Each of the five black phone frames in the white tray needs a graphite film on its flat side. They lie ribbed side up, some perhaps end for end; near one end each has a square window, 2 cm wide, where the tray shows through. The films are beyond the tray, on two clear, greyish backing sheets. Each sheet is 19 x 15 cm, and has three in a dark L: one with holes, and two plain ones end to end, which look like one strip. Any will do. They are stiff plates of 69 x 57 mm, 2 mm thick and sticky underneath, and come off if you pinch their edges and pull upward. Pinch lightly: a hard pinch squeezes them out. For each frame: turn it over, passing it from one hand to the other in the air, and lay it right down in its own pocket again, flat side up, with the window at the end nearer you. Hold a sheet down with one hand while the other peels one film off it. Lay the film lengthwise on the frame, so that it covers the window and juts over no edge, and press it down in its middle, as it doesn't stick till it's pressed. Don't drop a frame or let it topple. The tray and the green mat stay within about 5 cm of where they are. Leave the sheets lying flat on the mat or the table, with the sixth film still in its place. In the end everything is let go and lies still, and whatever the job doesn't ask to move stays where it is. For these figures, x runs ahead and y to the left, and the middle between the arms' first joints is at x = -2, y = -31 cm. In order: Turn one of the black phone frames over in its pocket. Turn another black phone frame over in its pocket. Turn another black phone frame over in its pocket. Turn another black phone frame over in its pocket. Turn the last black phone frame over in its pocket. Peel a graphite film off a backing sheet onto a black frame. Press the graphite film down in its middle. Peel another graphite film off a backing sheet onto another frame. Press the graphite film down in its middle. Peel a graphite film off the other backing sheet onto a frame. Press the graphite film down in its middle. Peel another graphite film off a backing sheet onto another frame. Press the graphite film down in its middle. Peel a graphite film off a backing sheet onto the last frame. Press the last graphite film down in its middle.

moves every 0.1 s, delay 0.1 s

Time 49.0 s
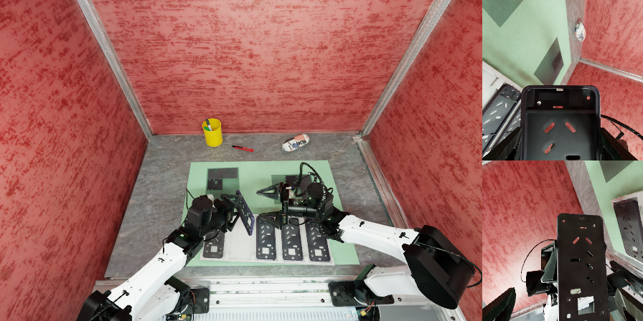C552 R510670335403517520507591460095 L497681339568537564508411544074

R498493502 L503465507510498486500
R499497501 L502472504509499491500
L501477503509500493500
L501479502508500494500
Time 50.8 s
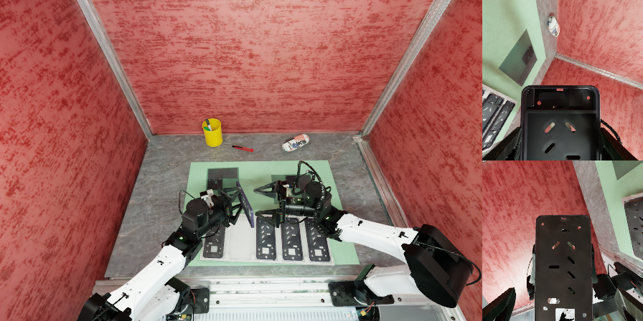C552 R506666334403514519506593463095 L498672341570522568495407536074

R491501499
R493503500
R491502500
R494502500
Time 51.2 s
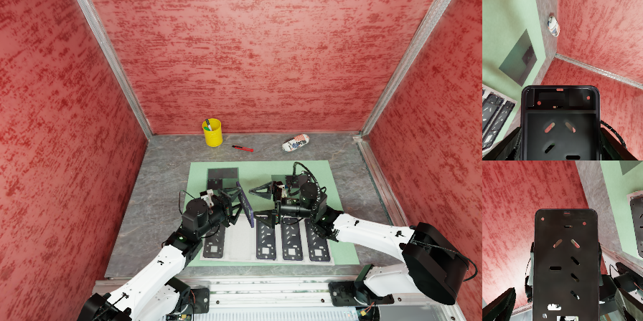C552 R503666334403514519506593463095 L498672341570522568495407536074

R495502500
R495502500
R492502499
R494501500
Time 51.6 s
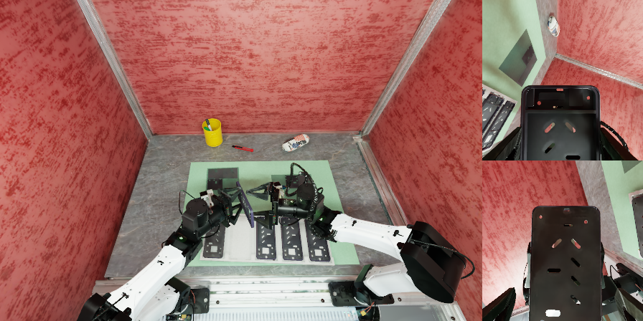C552 R501666333403514519506593464095 L498672341570522568495407536074

R496501501
R498501501
hold
hold
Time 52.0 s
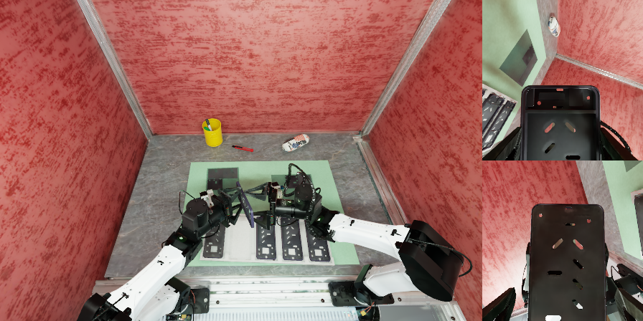C552 R500666333403514520506593464095 L498672341570522568495407536074

R500502501
R500502501
hold
hold
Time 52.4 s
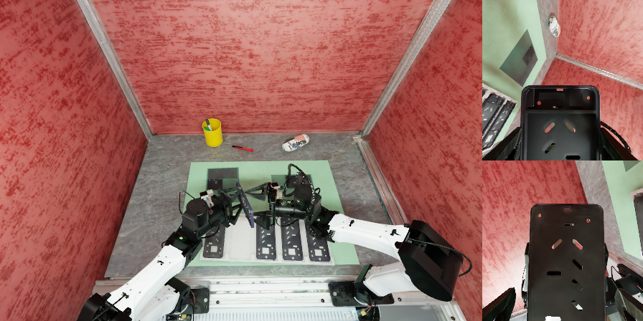C552 R500666333403515520506593463095 L498672341570523568495407536074

hold
hold
R500500500501499500494
R500500500501499500494
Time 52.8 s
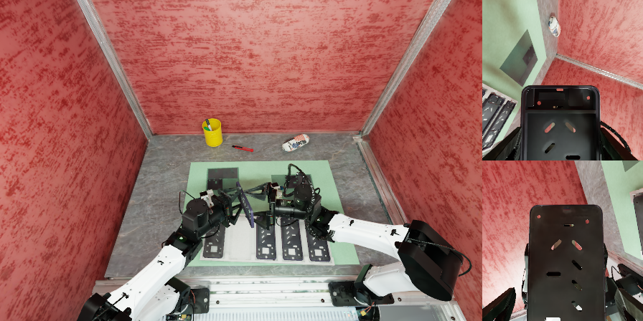C552 R500666333403515520506592463094 L498672341570523568495407536074

R500500500501499500488
R500499499501499500488
R500499499501499500488
R500499500501500500488
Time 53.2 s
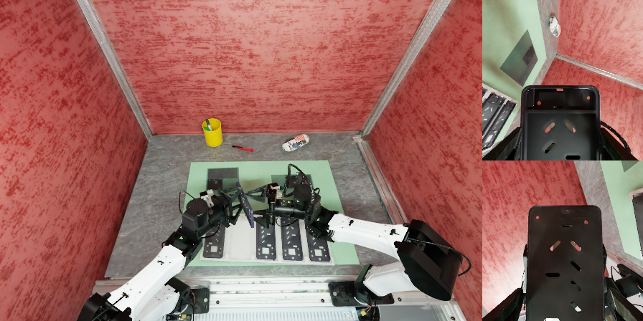C552 R499667333403515520506592462076 L498672341570523568495407536074

R500499500501500500488
R500499500501500500490
R500499500501500500494
R501499500501500500494
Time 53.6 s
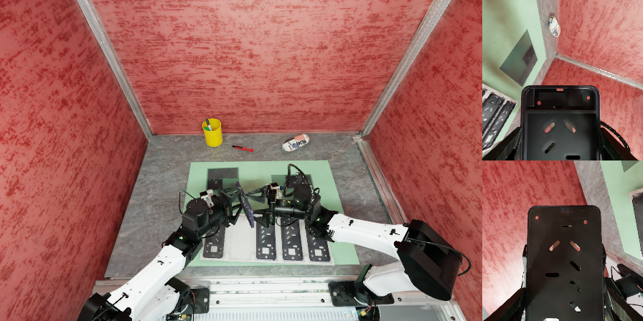C552 R499667333403515520507592462074 L498672341570523568495407536074

R500499500501500500494
R500499500501500500504
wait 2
L500500499500500500521
L500500499500500500521
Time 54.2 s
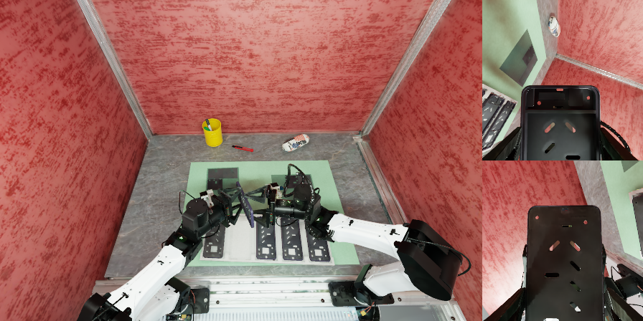C552 R499667333403515520507593463074 L498672341570523568495407536077

L500500499500500500514
hold
hold
hold
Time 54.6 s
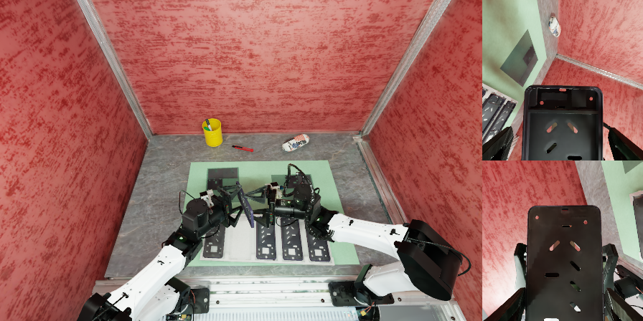C552 R499667333403515520507593464074 L498672341570523568495407536094

L496499498
L492498497
L480497494
L470496492501500501500
R500502499500500497500 L464495498507500508500
R499505498502500493500 L465495503512501515500
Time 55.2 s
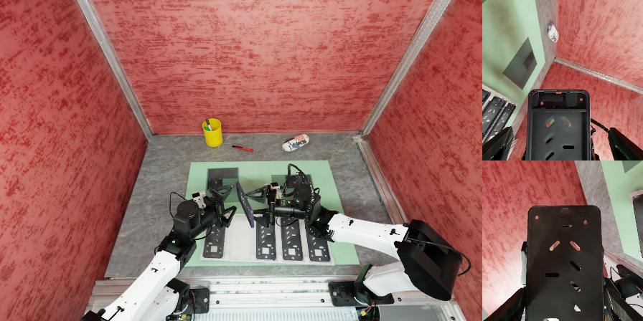C552 R499667333403515520507593463074 L488670341567521572494406533094

R498515495506500483500 L469496511518502524500
R498523492509500473500 L472492517522502530500
R498533490513501463500 L482486516521503526500
R501544490515502455500 L489485513517503520500
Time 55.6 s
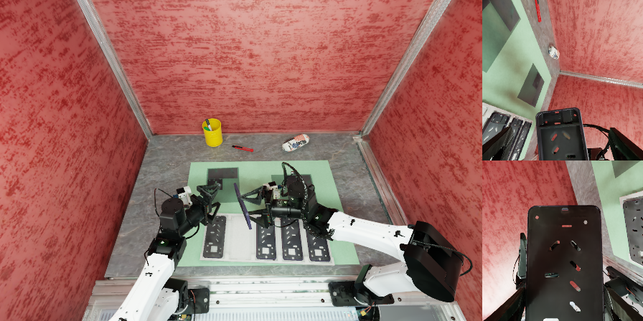C552 R497667331406527520520593468074 L478672345560525576513403521094

R505554490516503449500 L496488506511503512500
R510563492516503444500 L499490504507502507500
R514570495516504441500 L500490503505502504500
R518572496517505439500 L500489503504501502500
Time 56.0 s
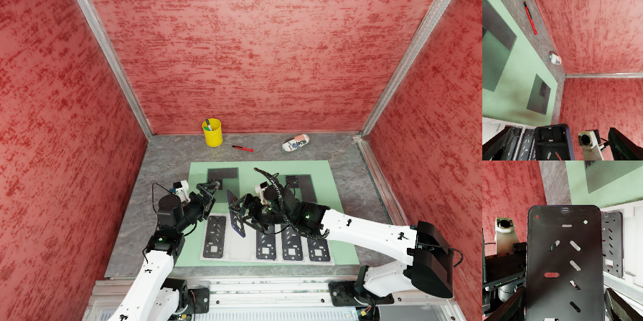C552 R490673327422556527554583483074 L476671346559526577526404512094

R522567495517505440500 L500489503504501501500
R524561496518504440500 L500489504504500501500
R527553498518504445500 L500490503503500500500
R530547500517504448500 L500493502
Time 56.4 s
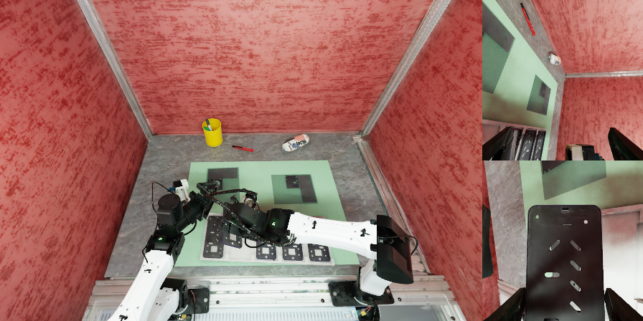C552 R486689322458582539587549493074 L476670347559525577527404510094

R533542502514504458500 L500496501
R532536504511503466500
R531534505508503476500
R525532505506503484500
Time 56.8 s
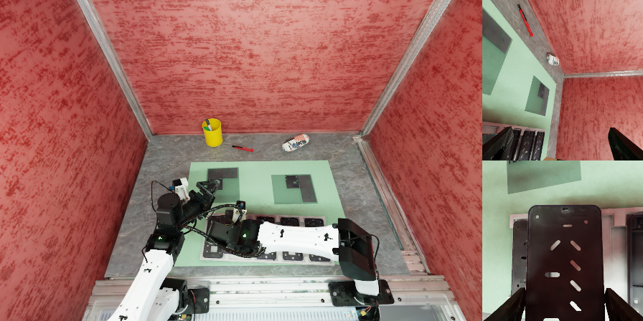C552 R488702321488586549599516496074 L476669347559524577527404509094

R520529504504503488500
R519530504503502490500
R517526503503502491500
R517522502503501491500
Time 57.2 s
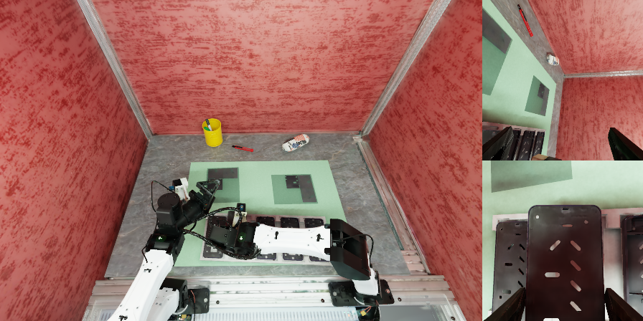C552 R489706322490586550599514495074 L476669347559524577527404509094

R516517503503501491500
R516516502502501491500
R518516502502501491500
R518516502502501490500
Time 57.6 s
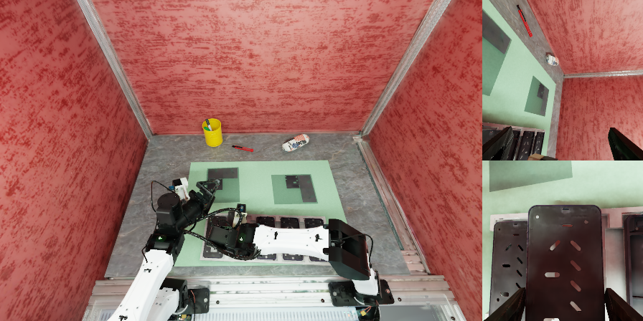C552 R489707322490586551599514495074 L476669347559524577527404509094

R516514501502501491500
R511509501501501494500
R508503500500501496500
R505500499
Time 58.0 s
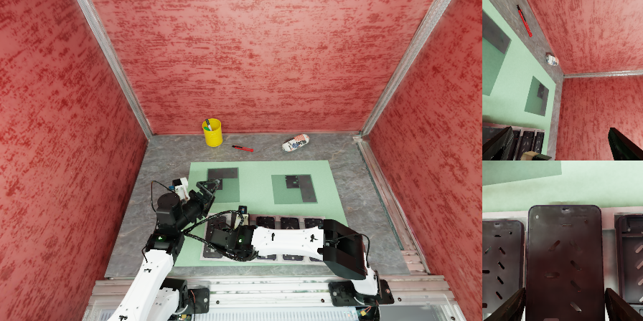C552 R492711322496585552600508495074 L476668347559524577527404509094

R502499499
hold
hold
R498499500
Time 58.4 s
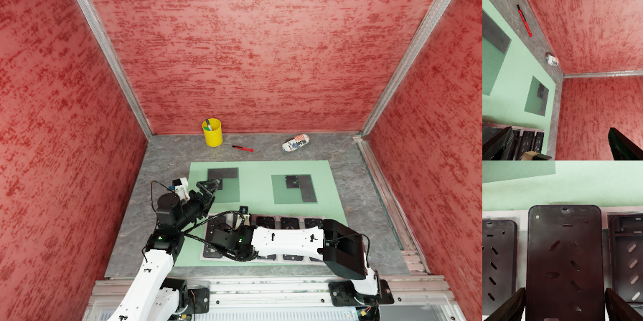C552 R494711322498585552600506494074 L476668347559524577527404509094

R497498500
R497498500
R497498500
R497499500
hold
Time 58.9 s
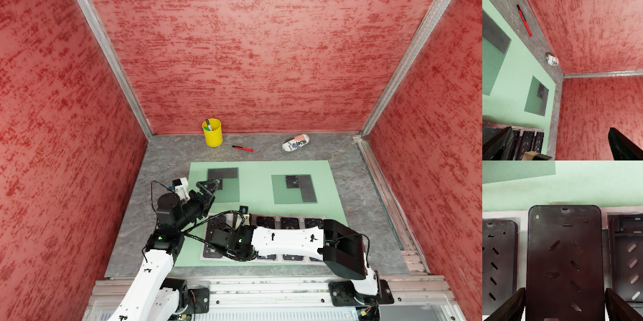C552 R493710322498585552600506494074 L476668347559524577527404509094

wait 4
R499502499
R498505499500499499500
R497508498
R496509498500499498500
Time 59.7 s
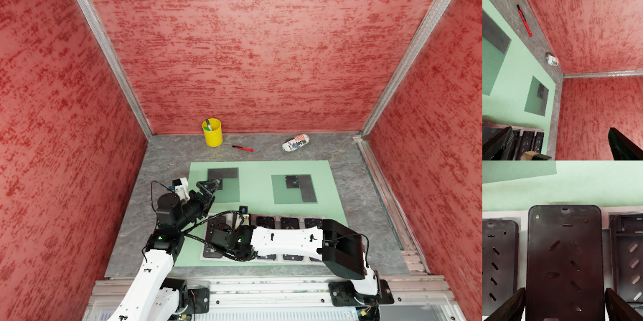C552 R493711322498585552600506494074 L476668347559524577527404509094

R496506498
R497501500
hold
hold
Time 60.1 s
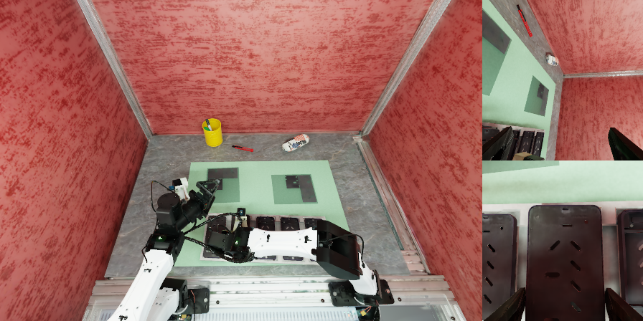C552 R492714322499586552600504495074 L476668347559524577527404509094

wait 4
R500500500
R501501500
R501504500500500498500
R502506500
R502509500499500497500
R503512499499500496500
R503511499499500496500
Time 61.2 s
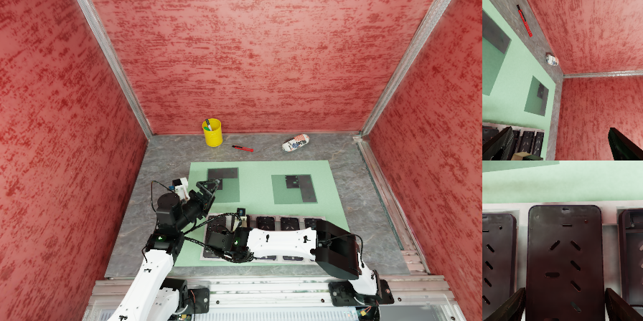C552 R492714322500586552600503495074 L476668347559524577527404509094

R504510499499500497500
R503508499
R503507500
R503506500
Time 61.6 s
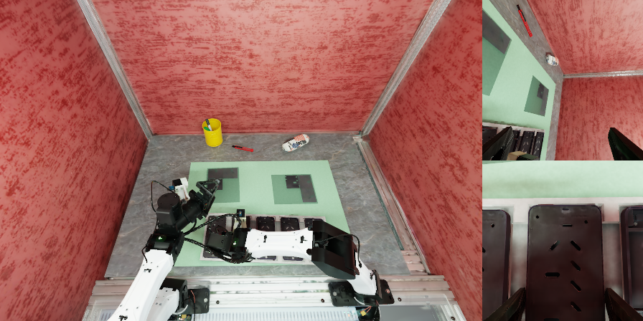C552 R492716322501586551600501495074 L476668347559524577527404509094

R503507499
R503507499
R503507499
R503507500
R503506500
R503506500
R502504499
R501502499
R501502499
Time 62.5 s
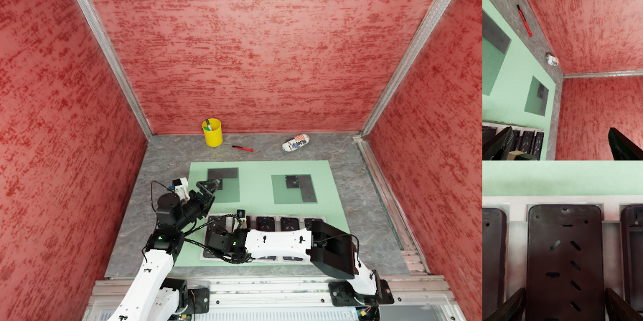C552 R493717322502586551600501495074 L476668347559524577527404509094

R501502499
R501502499
R501502499
R501502499
R501502499
R501502499499500499514
R501502499499500499513
R500501499500500499509
R499498499
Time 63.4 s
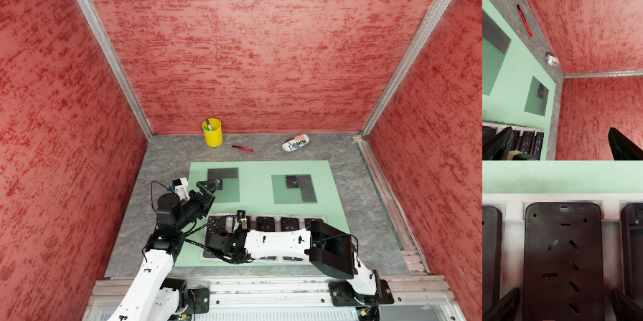C552 R493718321503586551600500495087 L476668347559524577527404509094

R499497500
R499497500
R499493500
R499490500
R499478500
R498468500
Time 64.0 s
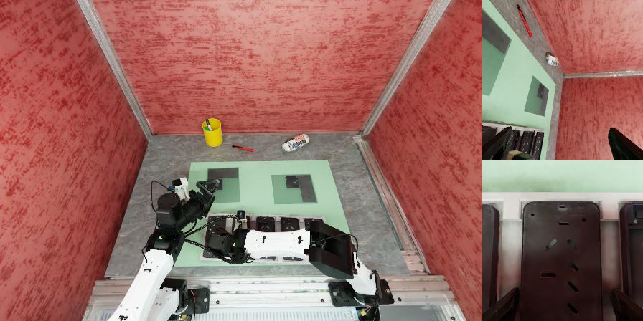C552 R494718321504586551600498495087 L476668347559524577527404509094

R497459501
R498453501
R504456502500500503506
R509460504500500504506
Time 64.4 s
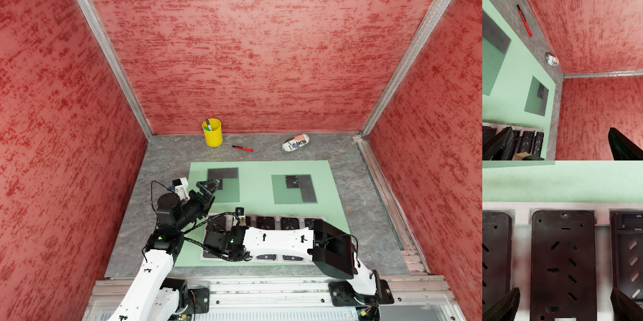C552 R493712321505586550600497495088 L476668347559524577527404509094

R522470509500500505500
R534480515500499505500
R528486514500500505500
R522486517501499508500
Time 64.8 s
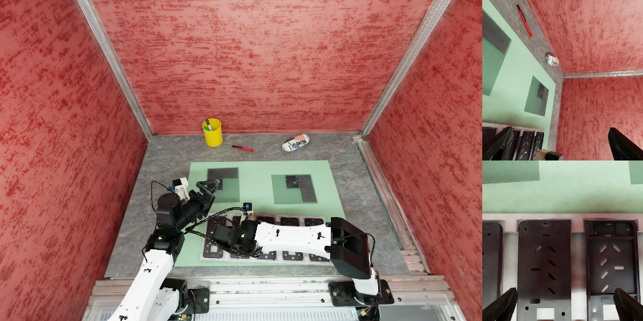C552 R504706324507587549600496493092 L476668347559524577527404509094

R519487517502498510500
R522488515501497509500
R519486517502498510500
R513486516502498510500
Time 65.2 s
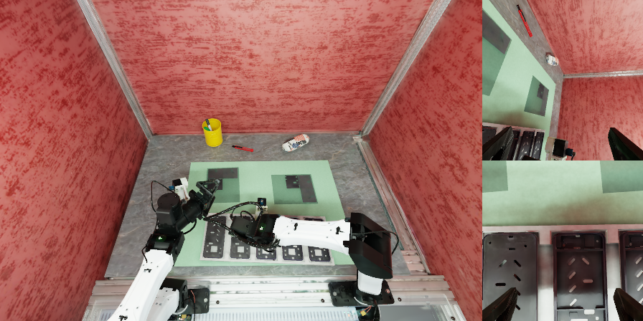C552 R512707327504587548600499493092 L476668347559524577527404509094

R506489511502497509500
R500495508502497508500
R495499506502497507500
R494499504502498506500
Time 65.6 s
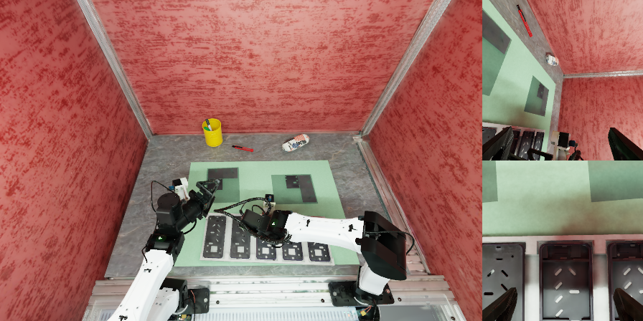C552 R517707330501587548600502494092 L476668347559524577527404509094

R494498504502499506500
R493499504502499506500
R495501504502499505500
R495502504502499505500
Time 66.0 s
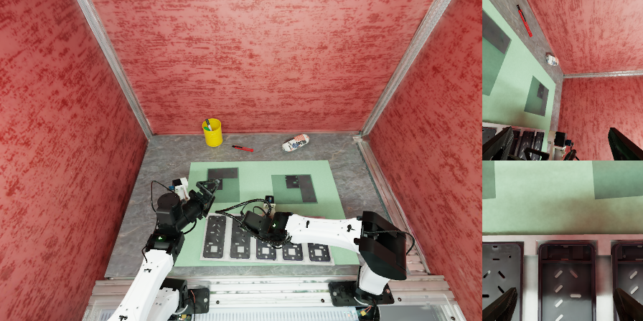C552 R517709330499587549600504495092 L476668347559524577527404509094

R495502504502499504500
R495501504502500504500
R495501504501500504500
R496501504501500503500
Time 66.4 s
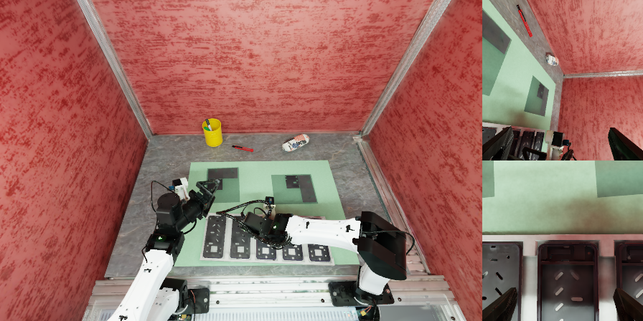C552 R517711330498587549600505495092 L476668347559524577527404509094

R496500503
R497500503
R497499503
R497499503
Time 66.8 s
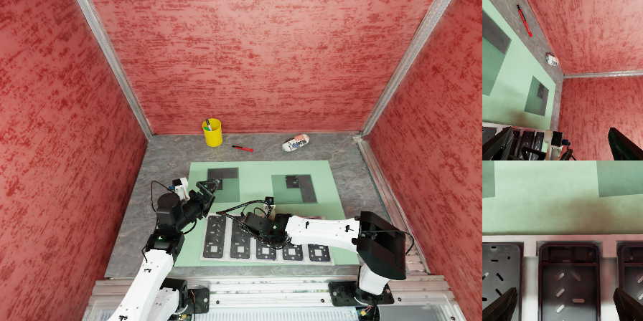C552 R516711330497587549600506495092 L476668347559524577527404509094

R497499503
R498499502
R499499501
hold
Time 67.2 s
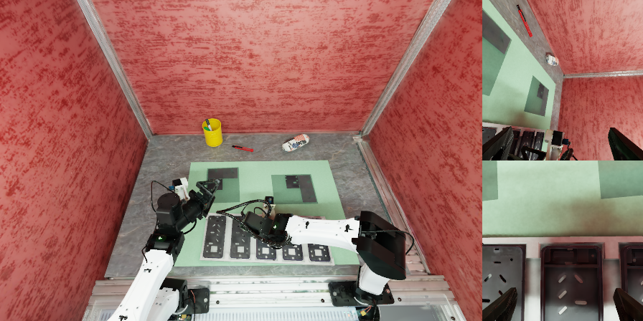C552 R516711331496587550600507495092 L476668347559524577527404509094

hold
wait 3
R500501501
R501503501
R501506501500500498500
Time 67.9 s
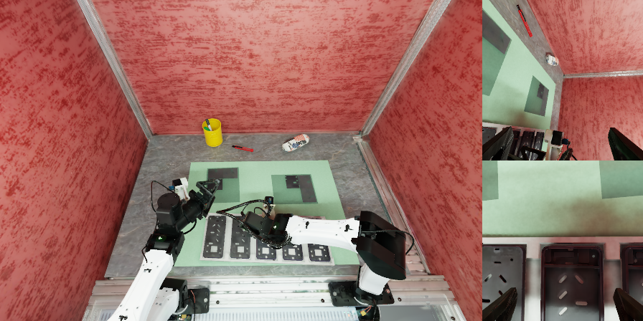C552 R516711331496587550600508495092 L476668347559524577527404509094

R502509501
R502511501499500497500
R502512501499500496500
R503513500498500496500
